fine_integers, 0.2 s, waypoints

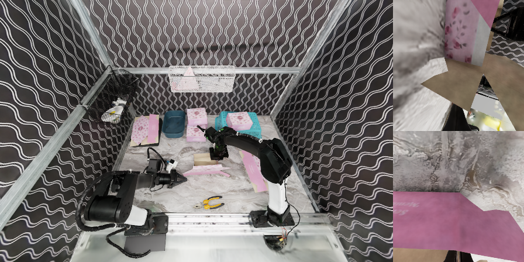R 310 -73 56, -3 0 -100, 0 -100 0, 2. L 200 125 53, 6 -92 -38, 9 -37 92, 0. Camera -60 72 799, 63 -3 -78, -5 -100 0
30999,-7331,5586,31367,-32,-411,184,19999,12543,5350,19539,1241,-29,0

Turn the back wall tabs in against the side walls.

31121,-7338,5133,31268,60,-527,0,24546,12497,5118,19602,619,204,0
